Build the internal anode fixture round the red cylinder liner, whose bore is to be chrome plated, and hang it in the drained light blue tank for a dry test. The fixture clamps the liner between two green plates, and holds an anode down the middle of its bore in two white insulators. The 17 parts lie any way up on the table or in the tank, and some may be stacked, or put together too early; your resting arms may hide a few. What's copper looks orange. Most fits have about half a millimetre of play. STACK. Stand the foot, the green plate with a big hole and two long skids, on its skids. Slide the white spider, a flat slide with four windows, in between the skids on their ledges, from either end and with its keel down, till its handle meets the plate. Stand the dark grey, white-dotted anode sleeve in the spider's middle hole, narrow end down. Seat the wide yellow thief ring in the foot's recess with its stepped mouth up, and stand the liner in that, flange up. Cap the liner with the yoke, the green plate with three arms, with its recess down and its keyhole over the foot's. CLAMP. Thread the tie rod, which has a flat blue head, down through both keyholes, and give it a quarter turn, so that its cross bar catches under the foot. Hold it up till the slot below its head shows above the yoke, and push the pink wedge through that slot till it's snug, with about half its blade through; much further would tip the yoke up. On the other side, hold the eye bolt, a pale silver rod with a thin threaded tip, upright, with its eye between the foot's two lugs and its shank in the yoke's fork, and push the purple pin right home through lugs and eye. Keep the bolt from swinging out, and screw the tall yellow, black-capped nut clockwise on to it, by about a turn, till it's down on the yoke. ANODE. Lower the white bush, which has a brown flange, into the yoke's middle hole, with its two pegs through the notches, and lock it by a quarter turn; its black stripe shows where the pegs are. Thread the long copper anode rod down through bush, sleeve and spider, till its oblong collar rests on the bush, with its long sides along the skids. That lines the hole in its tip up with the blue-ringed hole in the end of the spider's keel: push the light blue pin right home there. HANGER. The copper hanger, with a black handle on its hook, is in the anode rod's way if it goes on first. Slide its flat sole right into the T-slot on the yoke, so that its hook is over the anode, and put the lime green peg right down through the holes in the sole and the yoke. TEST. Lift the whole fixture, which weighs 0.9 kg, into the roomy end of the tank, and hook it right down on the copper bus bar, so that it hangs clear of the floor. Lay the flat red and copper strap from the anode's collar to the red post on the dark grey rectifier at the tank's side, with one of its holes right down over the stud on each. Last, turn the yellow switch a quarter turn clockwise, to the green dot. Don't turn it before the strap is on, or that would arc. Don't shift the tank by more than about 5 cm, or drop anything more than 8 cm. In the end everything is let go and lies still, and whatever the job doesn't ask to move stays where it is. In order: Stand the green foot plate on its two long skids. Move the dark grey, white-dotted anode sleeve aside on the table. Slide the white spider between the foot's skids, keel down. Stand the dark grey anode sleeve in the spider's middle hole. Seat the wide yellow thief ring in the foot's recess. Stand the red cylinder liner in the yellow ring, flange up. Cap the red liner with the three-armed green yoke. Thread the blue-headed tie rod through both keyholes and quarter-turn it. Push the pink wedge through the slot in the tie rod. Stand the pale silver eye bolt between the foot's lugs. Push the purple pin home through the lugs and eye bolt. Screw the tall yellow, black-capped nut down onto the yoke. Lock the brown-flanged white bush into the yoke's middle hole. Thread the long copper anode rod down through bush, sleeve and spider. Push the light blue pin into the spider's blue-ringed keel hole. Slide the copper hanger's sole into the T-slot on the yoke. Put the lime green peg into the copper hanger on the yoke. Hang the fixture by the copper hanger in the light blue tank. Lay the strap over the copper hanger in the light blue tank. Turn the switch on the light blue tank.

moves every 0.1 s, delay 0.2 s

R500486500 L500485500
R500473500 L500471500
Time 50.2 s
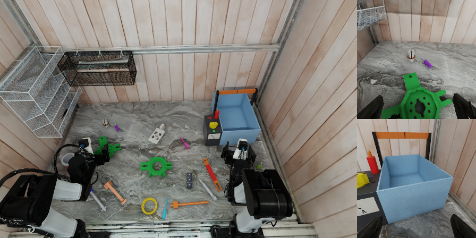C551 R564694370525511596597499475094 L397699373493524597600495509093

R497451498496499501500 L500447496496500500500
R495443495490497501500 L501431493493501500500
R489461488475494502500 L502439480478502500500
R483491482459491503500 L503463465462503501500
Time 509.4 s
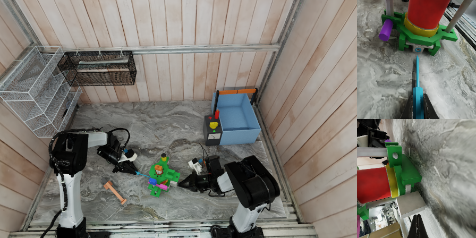C551 R495719332410543503543590499000 L444723348579549464473475407012

hold
hold
hold
hold
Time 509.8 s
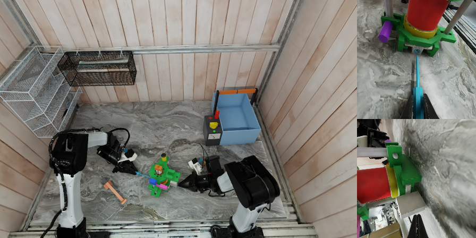C551 R495719332410543503543590499000 L444722348579549463473474407012

hold
R498499500 L502500500
R496499500 L503500499
R496499500 L505501499500500499490
R498499502 L506501499
R500500503 L506502498
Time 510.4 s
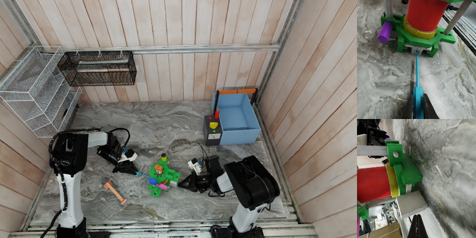C551 R494719332410543502543590500000 L444722347579548463473473407012

R500500503 L506503499
R500500503 L504503500
R500500503 L503502501
R500500503 L501502502
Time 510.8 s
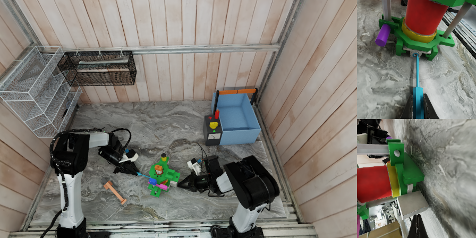C551 R494719332410543502543590500000 L446722347579547462473472408012

R500500502 L501502501
R501500502 L501502501
R501501502 L501502501
L501502501
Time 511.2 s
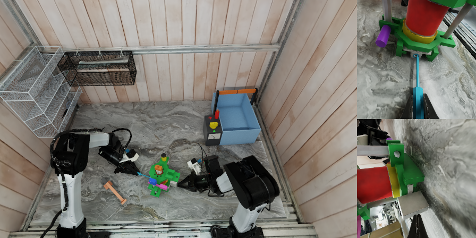C551 R494719332410543502543590499000 L446722347580547462473472408012

L500502501
hold
hold
hold
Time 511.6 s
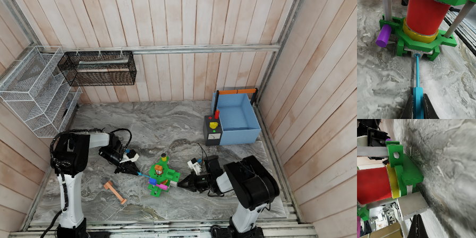C551 R494719332410543503543590498000 L446722347580548463473474407012

hold
L501500500499501499490
hold
L502500499
L502500499
L503500499
L503500499
L502501499
L502501499
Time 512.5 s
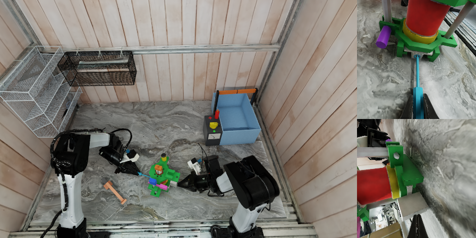C551 R494719332410543503543590499000 L447722347580548463472474407012

L502501500
L503501499
L503501499
L503501499
L504500499
L504500499
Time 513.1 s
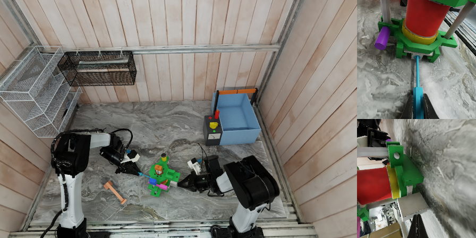C551 R494719332410543503543590499000 L447722347579548462472474408012

L505501498
L506501498
L507501498
L508500498
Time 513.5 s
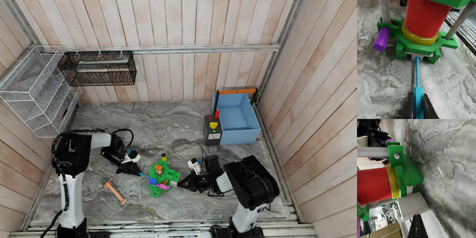C551 R494719332410543503543590499000 L448722346579548462472474408012

L508500498
L508499498
L507499498
L507500498
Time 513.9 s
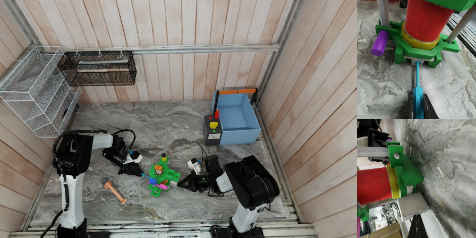C551 R494719332410543503543590499000 L451723346580547462472474408012

L508500498
L508500498
L508500498
L508500498
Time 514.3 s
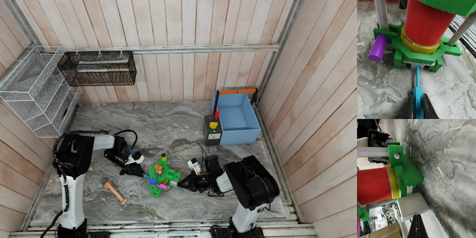C551 R494719332410543503543590499000 L453722345580547462472474408012

L507500498
L506500499
L505500499
L505500499
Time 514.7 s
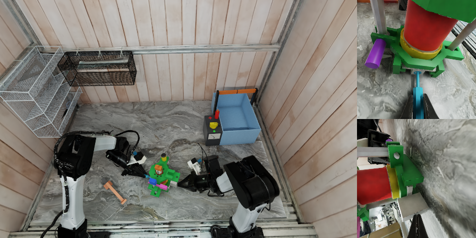C551 R494719332410543503543590499000 L455722344580547462472474408012

L505500499
L505500499
L505500499
L505500499
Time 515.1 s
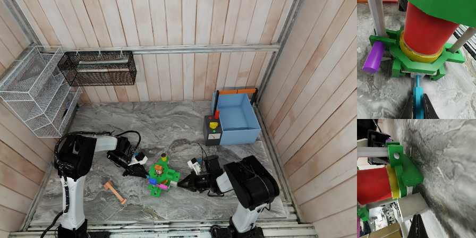C551 R494719332410543503543590499000 L457722344580547462472473408012

L506500499
L506500499
L506500499
L505500499
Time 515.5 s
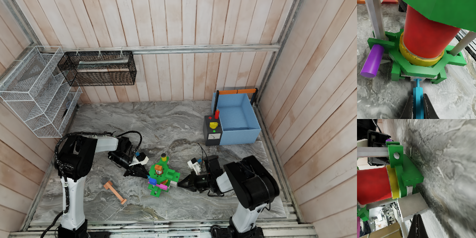C551 R494719332410543503543590499000 L458722343580547462472473408012

L505500499
L505500499
L505500499
L506500499
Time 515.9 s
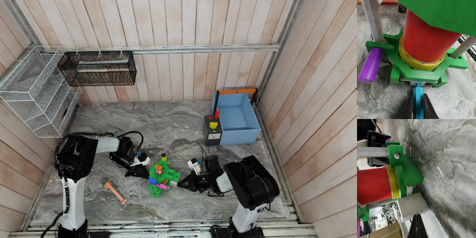C551 R494719332410543503543590499000 L459723343580547462472473408012

L505500499
L505500499501500499490
L504500500
L503500500
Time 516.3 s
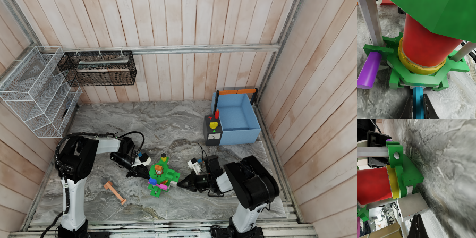C551 R494719332410543503543590499000 L461723342580547462472473408012

L503499500
L503499500
L503499500
L503499500
L503500500
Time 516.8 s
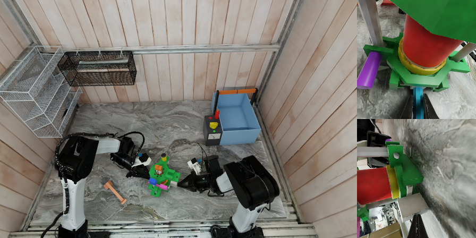C551 R494719332410543503543590499000 L461723342580547463472473408012

L502500500
L502500500
L502500500
L502500500
L500500500
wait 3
R498499501 L499500500
R497499501 L497500501
R497499502 L496500501
R496499502 L495500502
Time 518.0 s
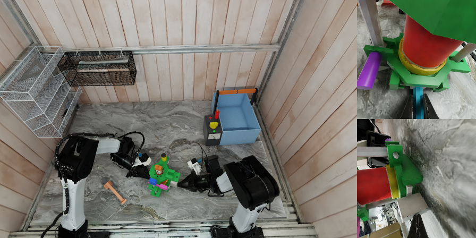C551 R494719332410543503543590498000 L461723342580547463472474408012

R496499502 L495500502
R496499502 L495500501
R496498502 L495500501
R497498502 L495500501497499501490
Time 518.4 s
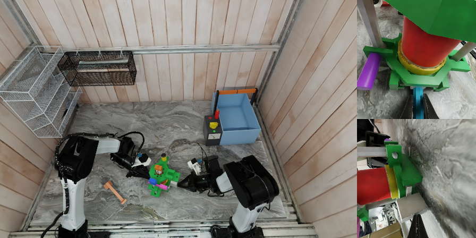C551 R494719332410543502543590498000 L461723343580547463471476407012

R497498502 L496500501497499501490
R498498502 L497500500
R498498503
R499498503
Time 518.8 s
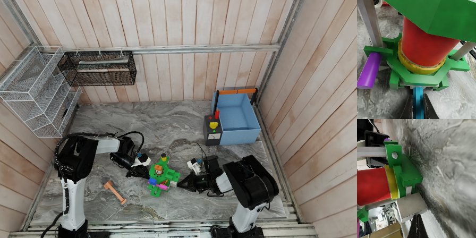C551 R494719332410544502544590498000 L460722343580548463471476407012

R499498503
R500499502
R500499502
R500499502
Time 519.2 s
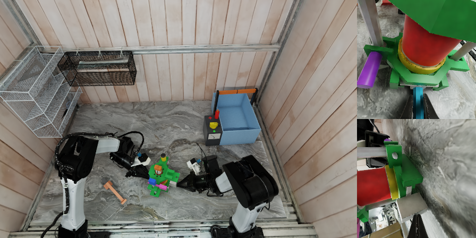C551 R493719332410544502544590498000 L460722343579547462471474408012

hold
hold
L501500500500500500521
L501500500500500500521
L500501500500500500517
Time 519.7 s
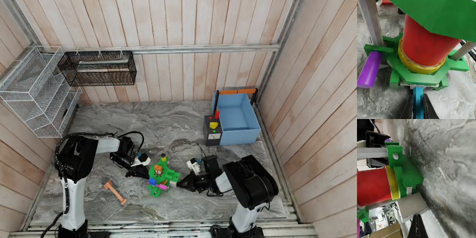C551 R493719332410544502543590498000 L460722342579547462472474408013

L499504501
L499505501502500502500
L499505501502501502500
L499505501502500502500
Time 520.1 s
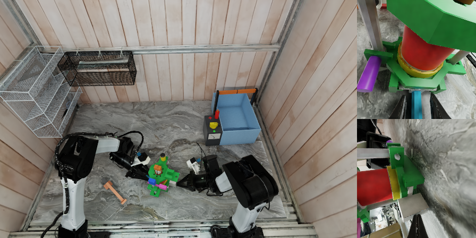C551 R493719333410543503543590499000 L460721342581545462472472408031

L498505501
L498504501
L498504499
R504501497 L495502499
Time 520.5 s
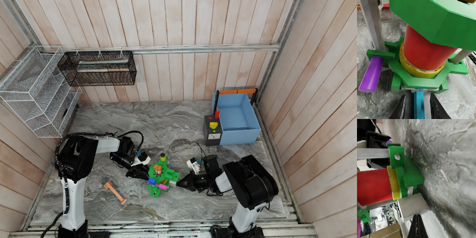C551 R493719333410543503543590499000 L461721343581545463472474408031

R508501496 L492499500
R509499495 L490496502
R510498493 L488494503
R508496490497499500500 L487493505
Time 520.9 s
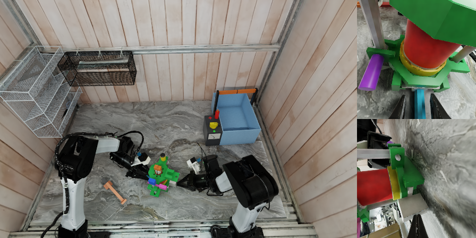C551 R494719333410543504543590500000 L460722343580547463472474408031

R507495489496499500500 L488492505
R507496489496499500500 L488492505
R508497489495499500500 L488492504500502501500
R508497489495499500500 L488491504
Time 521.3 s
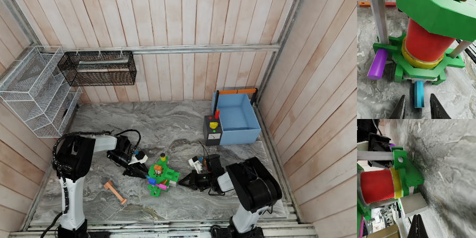C551 R495717334410544505544590501000 L457720344580547463473474407031

R507496489495498500500 L487492503
R507496490496498500500 L487491502
R507495491496498500500 L487491502
R507496491496498500500 L485486503
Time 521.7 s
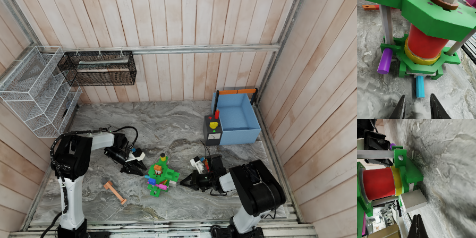C551 R497717333410544505544590501000 L454718347580548463472475407031

R507495491496498500500 L484482505
R507495491496498500500 L479471506498502502500
R508495491496499501500 L477463506499502504500
R506496491496499501500 L482470501498502504500
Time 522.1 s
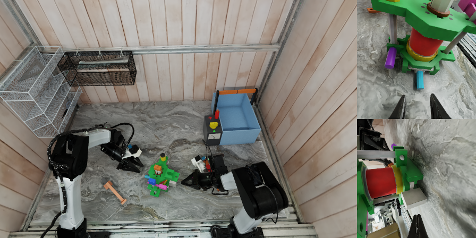C551 R499716334411545505545589501000 L450713349580548464472476407031

R504498490496499501500 L489480496498502503500
R502498490496498501500 L494486492498502501500
R501498491496498501500 L496488495
R501497491496499501500 L497488497
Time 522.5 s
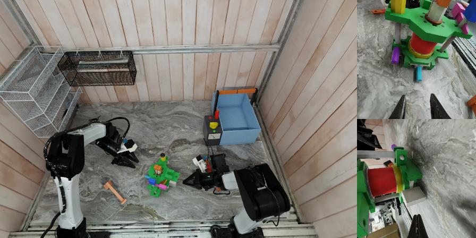C551 R500715334411546505546589501000 L446708351578550463473474407031

R501497492496499502500 L497489498
R501498493497499502500 L498490499
R501500494497499501500 L498491500
R501501495 L499494501
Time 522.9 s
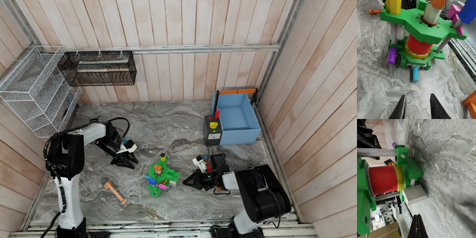C551 R500714333411545504545589500000 L445707350578549461472473408031

R501501496 L499498501
R500501498
hold
hold
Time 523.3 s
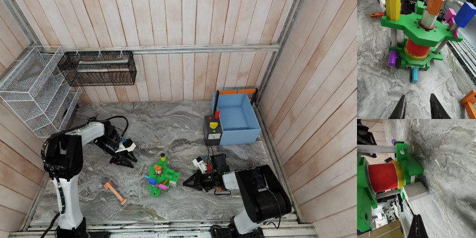C551 R500714332411545502545589498000 L445705350578550462471474408031

hold
R503500499500500499536 L498484503505502509500
R505499500500501499536 L495467506511504517500
R507497500500500499523 L497453509517503523500
R508497500 L500448507520501526500
R508496500 L501454504519496526500
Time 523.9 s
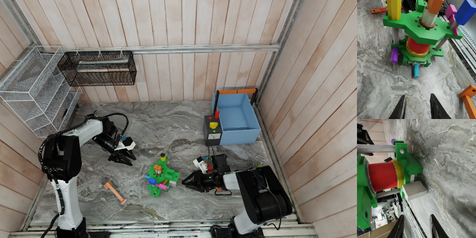C551 R501714331411545502545589498036 L443700353572559465471479406031

R507493502 L500461506518491526500
R507491503 L494463511518483524500
R508490503 L490460516520477521500
R509489502 L480458516518468518500
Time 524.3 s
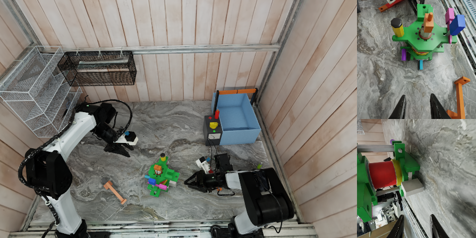C551 R504714331411546502546589497036 L444682353556581481475495403031

R509488502500498499500 L472458516516462514500
R508485503501498498500 L462466513510455510500
R508483505501497498500 L455474511506450507500
R506481508501496496500 L447487507501446504500
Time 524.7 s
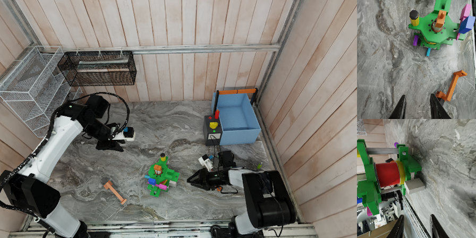C551 R507711333411546503546589499036 L438668352541591507500508400031

R505480511501496495500 L443497502497444502500
R501477515502494492500 L444502497496443500500
R500476518502494488500 L445502494496443499500
R495472523504492484500 L448502489497443498500
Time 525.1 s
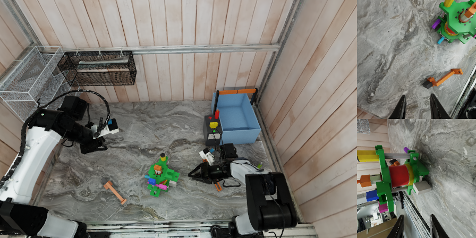C551 R508703337412547502547588504036 L421662349527593524549509413031

R489471525504491481500 L449502486498443498500
R484470524505490478500 L451505482499443498500
R483469523505491476500 L452506481500443497500
R483465518507492475500 L454512480501442497500
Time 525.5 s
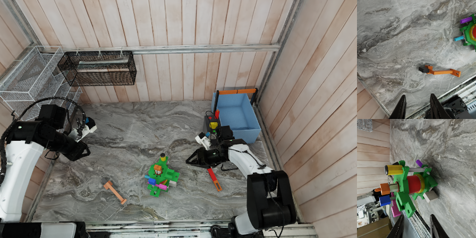C551 R505690347417556502555581519036 L405662342512595530587504452031

R484462515508493475500 L455516481502442497500
R485461508509494475500 L460531491503449498500
R487460504509495475500 L463542502505456500500
R485462498510495475500 L472549516506471501500
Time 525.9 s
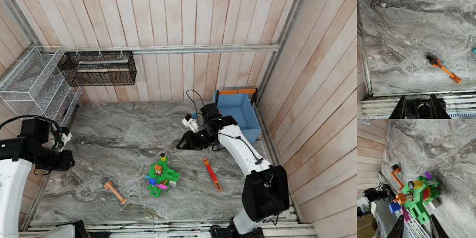C551 R496672355428569503565566537036 L392667330498596529600500505031

R483464494511495474500 L478548527508482502500
R472481489510494474500 L484539532510490504500
R463497488508494473500 L486532532511494504500
R458519487504495475500 L488517528511495504500
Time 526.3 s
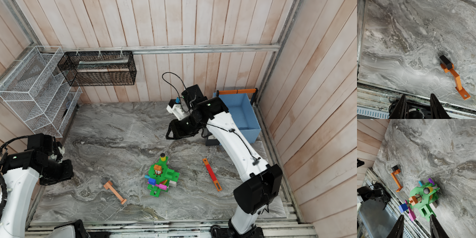C551 R487654355440579510570547553036 L387684327493597522595499532031

R457531489502498476500 L489505525511496504500
R459538489502500479500 L490499522509497504500
R458537489503501482500 L491498519508497504500
R458536487504501485500 L492499516506497503500
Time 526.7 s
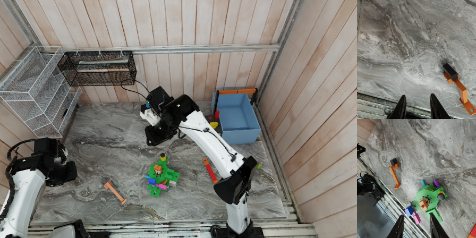C551 R469656348455589508570530565036 L386690330492596526594499534031

R457535485505501487500 L493500515506497503500
R458537483505501488500 L494500513505498502500
R459538480506500489500 L495501510504498502500
R460539478507500490500 L497500508503499501500
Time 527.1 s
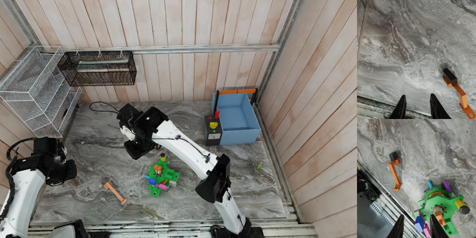C551 R454666340466594507568520570036 L385690332490595529593499536031

R461539477508500491500 L498500505
R460540477509500493500
R460541478509501494500
R464545480509501495500
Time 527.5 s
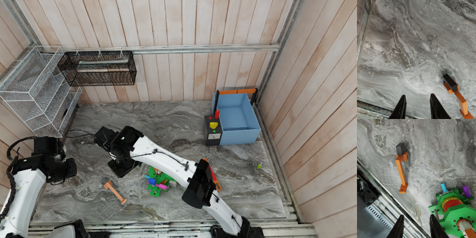C551 R442679329475597506565511575036 L384690334488594532593499537031

R466548483509502495500
R476545492508503497500
R483543499507504497500
R491538505507504498500
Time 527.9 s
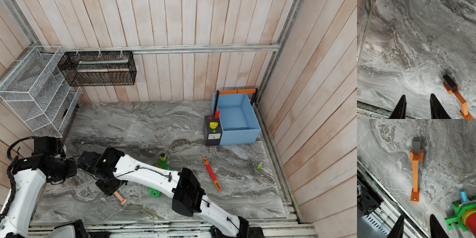C551 R431691319480597509561505579036 L384690335488594532593499537031

R492531508507504500500
R494529509506504500500
R494523509506504501500
R494520509506504503500
